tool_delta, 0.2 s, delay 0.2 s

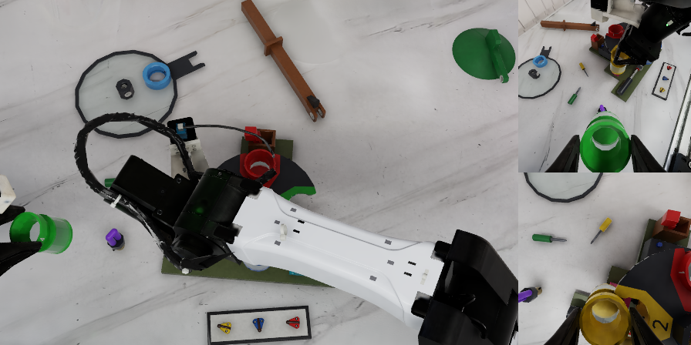R -76 729 280, -10 87 49, 98 -1 21, 44. L -269 631 205, 66 62 42, 54 0 -84, 44. Camera 853, 1 91 41, 100 -1 0

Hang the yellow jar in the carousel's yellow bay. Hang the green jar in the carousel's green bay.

R500512498501501501456 L500500500500500500456
